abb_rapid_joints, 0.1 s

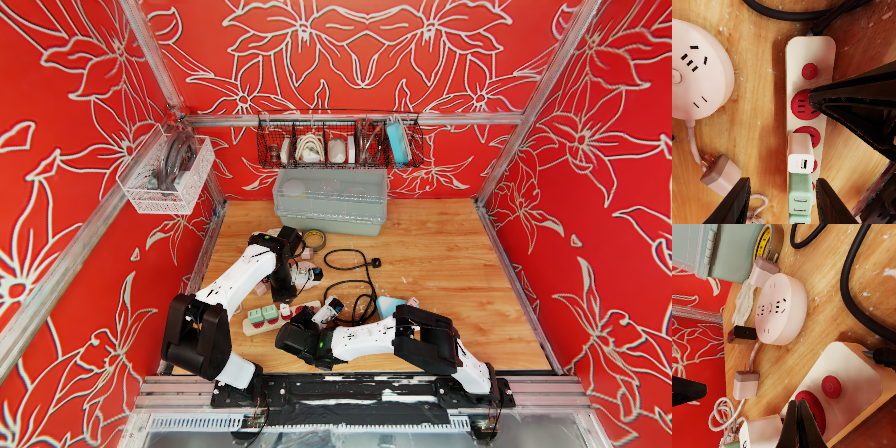R joints 81 127 81 -5 52 110, 217 166 56, 84 23 -49, -31 -53 -79, 0. L joints -19 86 66 -69 0 56, 241 219 114, 0 -1 -100, -97 -25 0, 47. Camera -128 63 883, 64 1 -77, 0 -100 -1
T_ROB_R: MoveAbsJ [80.7,127.3,80.8,-5.5,52.1,109.7], vmax, fine, tool0;
T_ROB_R: g_MoveTo 0.0;
T_ROB_L: MoveAbsJ [-19.3,86.0,65.5,-68.8,-0.1,56.3], vmax, fine, tool0;
T_ROB_L: g_MoveTo 47.0;

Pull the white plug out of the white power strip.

T_ROB_L: MoveAbsJ [-20.9,84.5,62.6,-69.3,-2.1,53.5], vmax, fine, tool0;
T_ROB_L: g_MoveTo 46.2;
